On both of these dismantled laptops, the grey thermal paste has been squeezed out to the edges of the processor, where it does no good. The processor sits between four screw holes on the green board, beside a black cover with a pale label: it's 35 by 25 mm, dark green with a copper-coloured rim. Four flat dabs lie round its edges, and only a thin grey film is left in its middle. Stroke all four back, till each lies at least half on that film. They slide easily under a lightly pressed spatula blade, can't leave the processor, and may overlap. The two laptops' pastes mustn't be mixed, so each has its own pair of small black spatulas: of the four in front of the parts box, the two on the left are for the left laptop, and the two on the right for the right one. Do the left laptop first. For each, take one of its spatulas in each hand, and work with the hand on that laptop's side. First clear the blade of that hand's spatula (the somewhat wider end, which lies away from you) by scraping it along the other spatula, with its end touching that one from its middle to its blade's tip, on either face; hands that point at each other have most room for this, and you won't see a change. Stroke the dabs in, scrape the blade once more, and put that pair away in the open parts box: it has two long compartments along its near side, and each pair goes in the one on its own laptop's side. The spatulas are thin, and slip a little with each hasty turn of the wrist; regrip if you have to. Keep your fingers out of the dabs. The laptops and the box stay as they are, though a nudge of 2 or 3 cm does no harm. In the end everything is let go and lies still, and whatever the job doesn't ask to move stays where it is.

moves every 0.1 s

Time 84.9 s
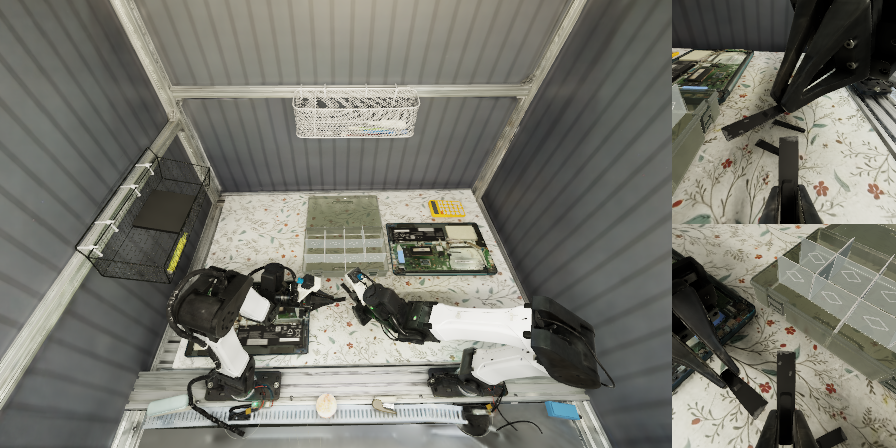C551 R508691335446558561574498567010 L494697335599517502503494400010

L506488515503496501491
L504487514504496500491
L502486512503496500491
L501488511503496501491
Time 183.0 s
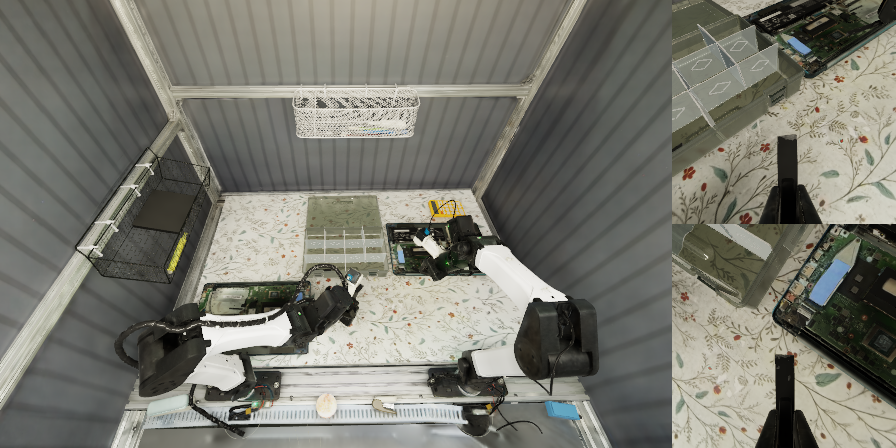C551 R563692355458587526577519561010 L510690336551557565579499439010

R471497493518476522491
R470496493518476522491
R467498491519476523491
R467498490519477523491
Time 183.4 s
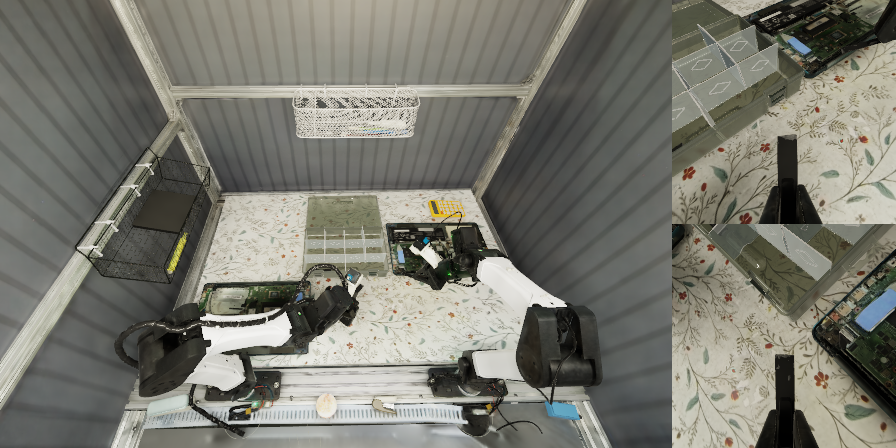C551 R557694351440576525561523576010 L510690336551557565579499439010

R466498489520477523491
R466497489520478523491
R466495489521478524491
R466495487521478524491
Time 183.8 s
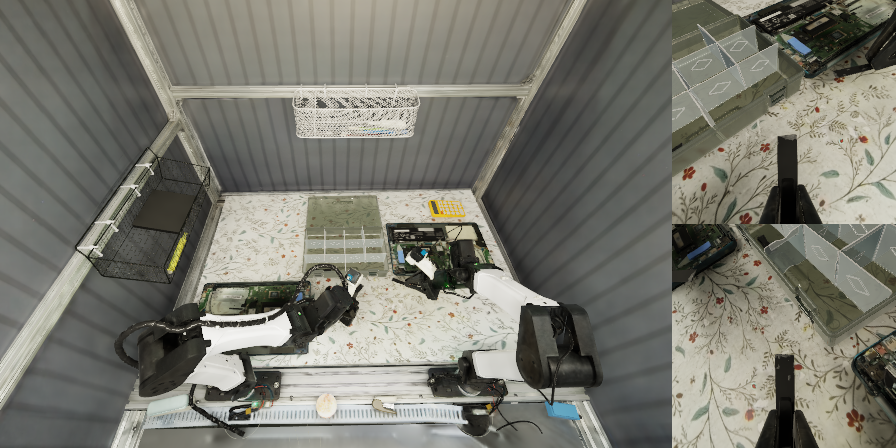C551 R550697346424561523543522588010 L510690336551557565579499439010

R466496485520477524491
R466498483519477524491
R467497483519477524491
R469496482520478524491
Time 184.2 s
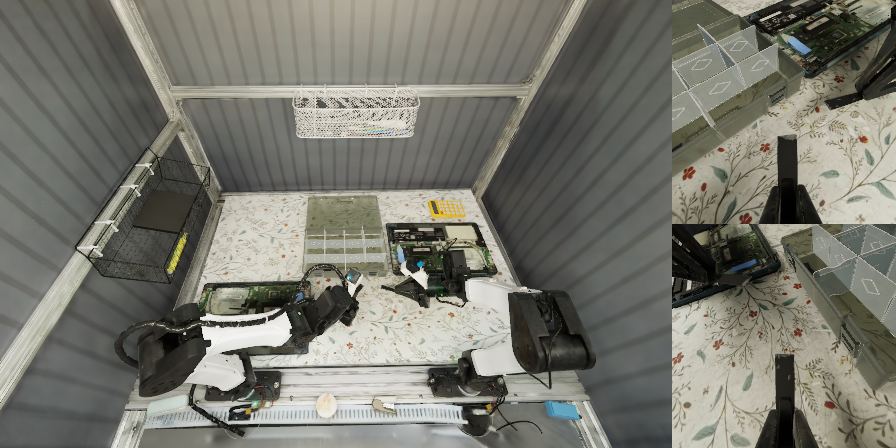C551 R541700342411544514523516596010 L510690336551557565579499439010

R477492487517483520491
R479491488515485518491
R480490489514486517491
R481493487511487515491
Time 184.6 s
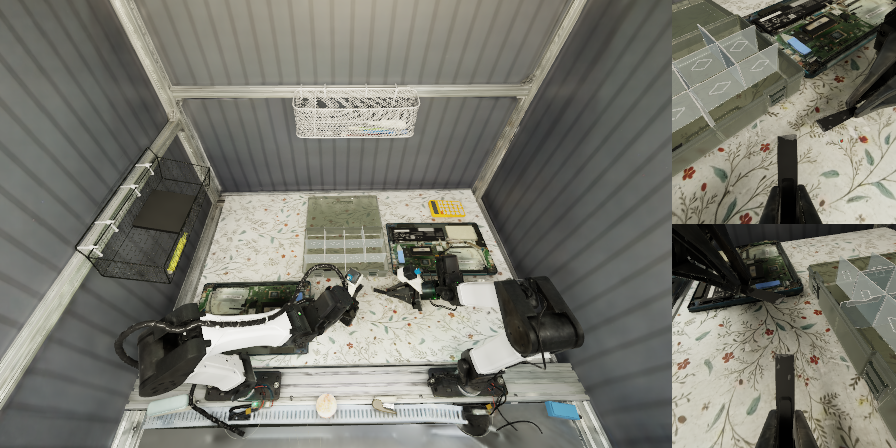C551 R536701340406532508511506599010 L510690336551557565579499439010

R483494487508489513491
R486492490506492511491
R487493490505493509491
R488494490503494508491
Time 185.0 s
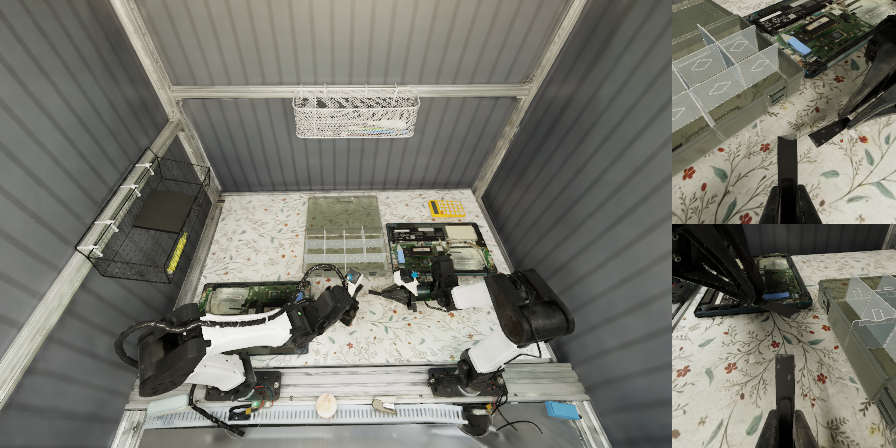C551 R532700339404526505506501600010 L510690336551557565579499439010

R491495490502494507491
R491496491501495506491
R491497491500495505491
R492498490499495505491
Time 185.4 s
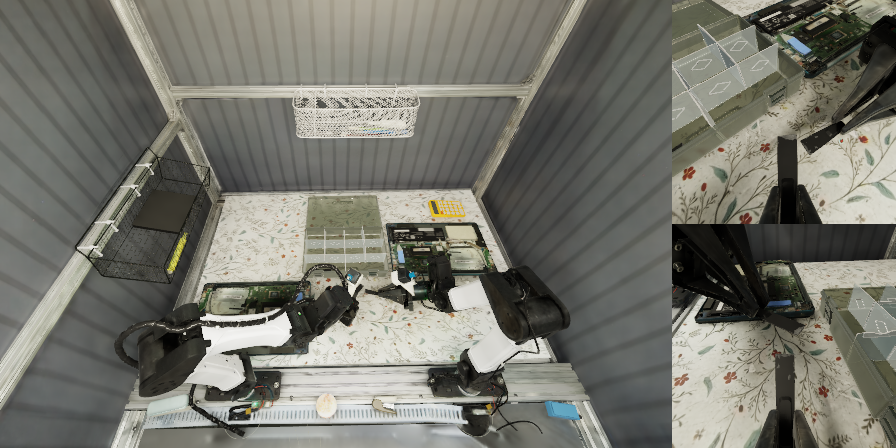C551 R529699339403524504504500600010 L510690336551557565579499439010

R496500490499496504491
R498500491499497503491
R499500490500497503491
R499501490500497503491
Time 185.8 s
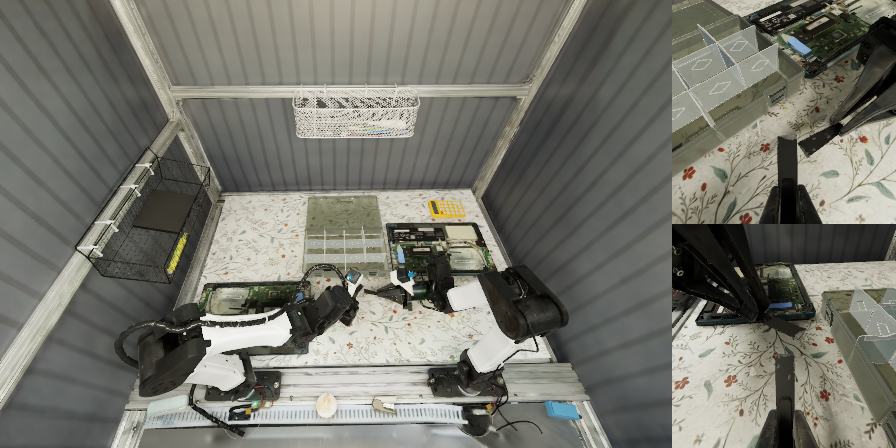C551 R529699339403523504504500600010 L510690336551557565579499439010

R499501490500496503491
R499500492500496503491
R499499494500497502491
R499498496
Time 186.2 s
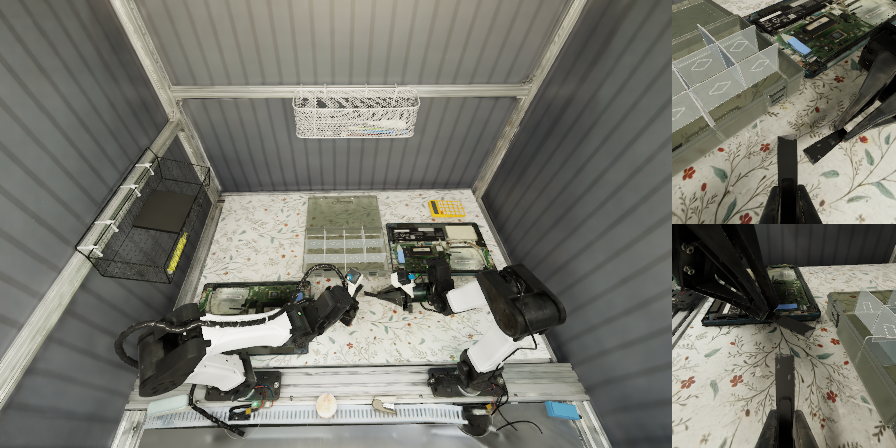C551 R528699337402521502502500600010 L510690336551557565579499439010

R499499497
hold
hold
hold
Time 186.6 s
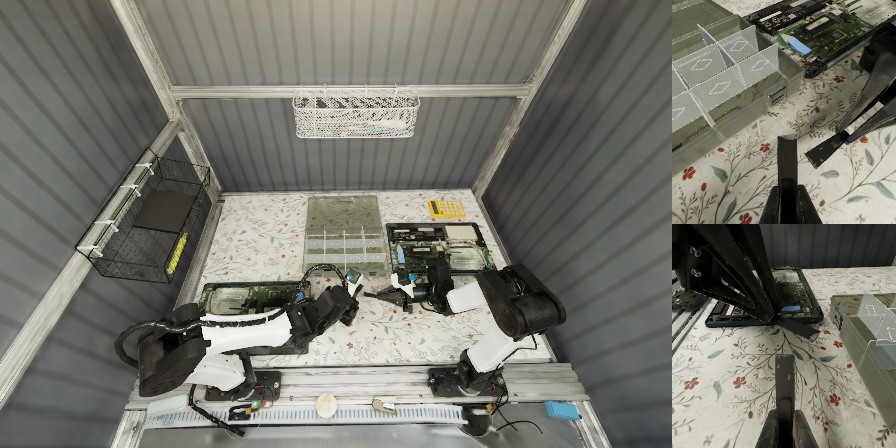C551 R528699337402521501501500600010 L510690336551557565579499439010

hold
R497500499
R494499499
R489497499
R488496502
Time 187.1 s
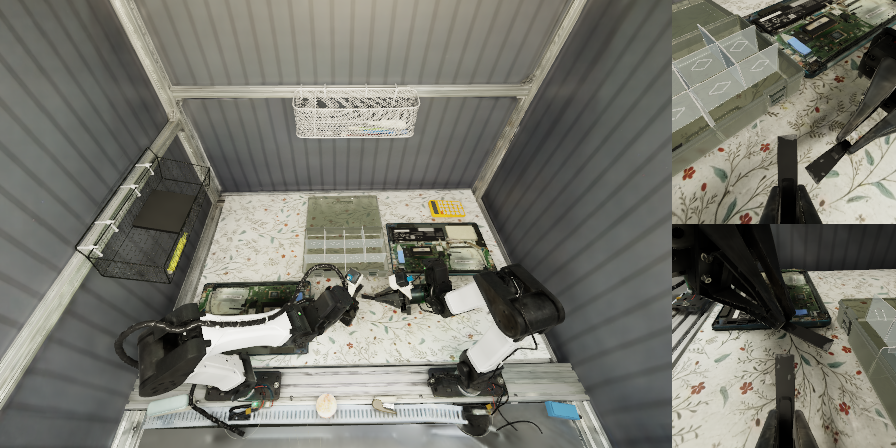C551 R526698335402520498498500600010 L510690336551557565579499439010

R489497504500503499491
R492498507500504499491
R494497508500505499491
R496495508500505498491
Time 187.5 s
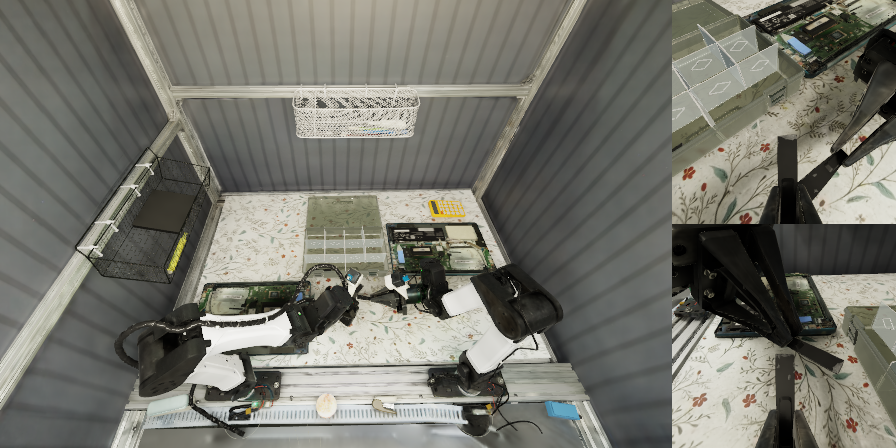C551 R523697334402519497497501600010 L510690336551557565579499439010

R497494508501505498491
R499492508501505498491
R500494508501504498491
R500496508501504498491
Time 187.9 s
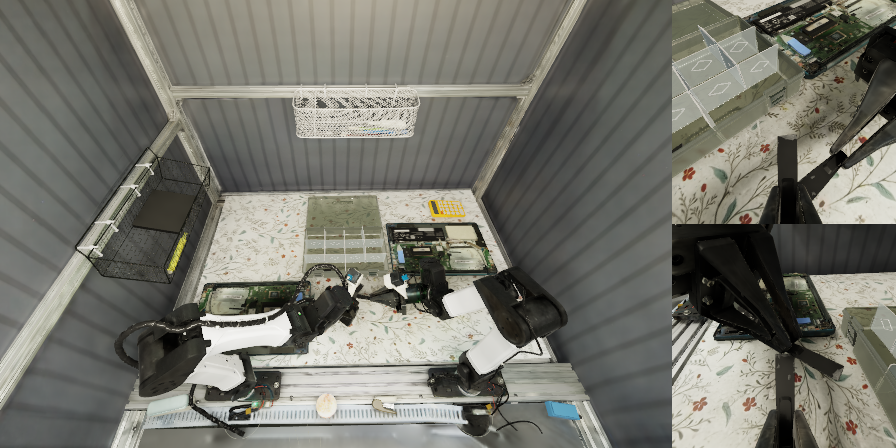C551 R522696334402520498498502600010 L510689336551556565579499439010

R500496508501503499491
R500496508502503499491
R500496508502503499491
R500496508502503499491
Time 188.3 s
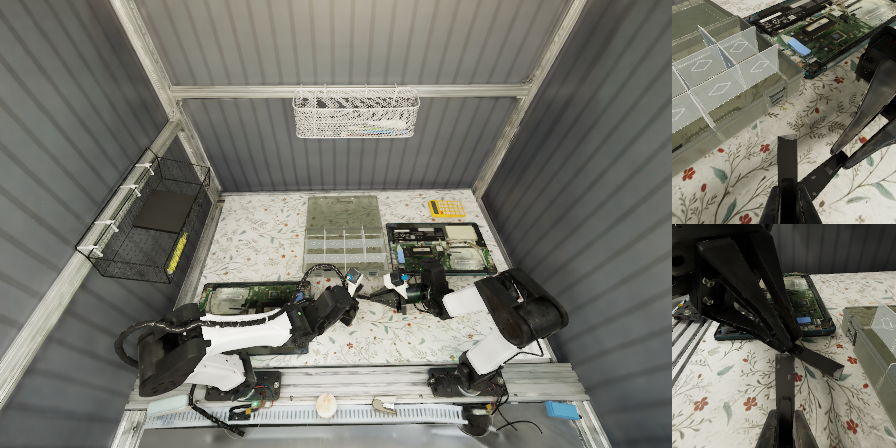C551 R522696334402520498498502600010 L510689336551556565579499439010

R500497508502503499491
R499497507502503500491
R499497506
R499497504
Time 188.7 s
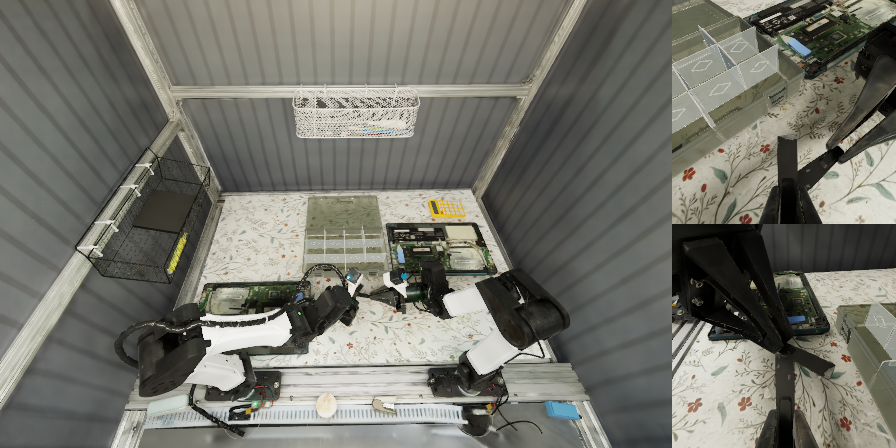C551 R522696335402521500501502600010 L510689337551556565579499439010

R500497503
R500497502
R499497501
R499497500
R499497501
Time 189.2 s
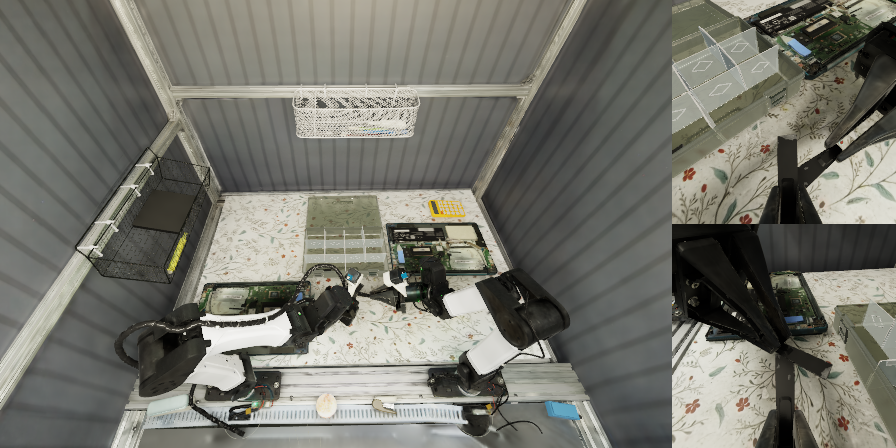C551 R522696336402521501502502600010 L510689337551556565579499439010

R500498501
R500498500
hold
hold
